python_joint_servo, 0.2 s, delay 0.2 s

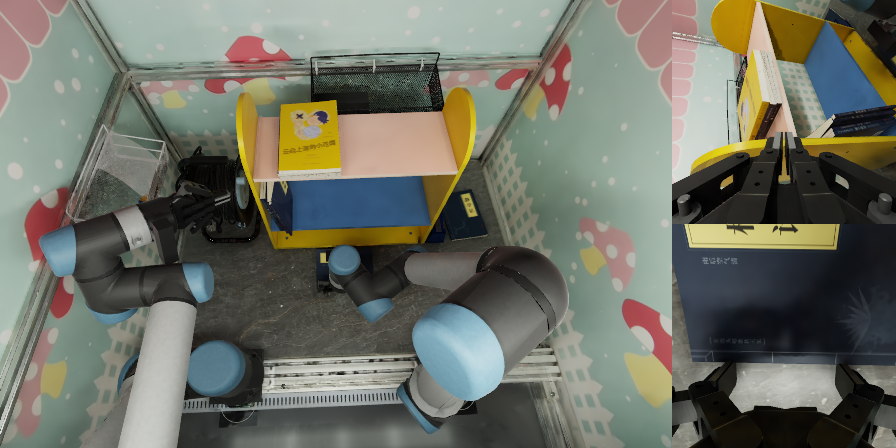R joints -147 -80 142 -153 -91 34, 232 2 11, 3 0 -100, -1 -100 0, 85. L joints -177 -129 137 -155 -141 109, 308 266 453, 57 -75 -34, -32 18 -93, 4. Camera -103 46 1075, 48 -3 -88, -4 -100 1
right.servo_j([-2.561, -1.403, 2.485, -2.678, -1.590, 0.592])
right.gripper.move(0.085)
left.servo_j([-3.082, -2.250, 2.396, -2.711, -2.460, 1.902])
left.gripper.move(0.004)

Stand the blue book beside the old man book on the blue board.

right.servo_j([-2.610, -1.379, 2.460, -2.680, -1.588, 0.507])
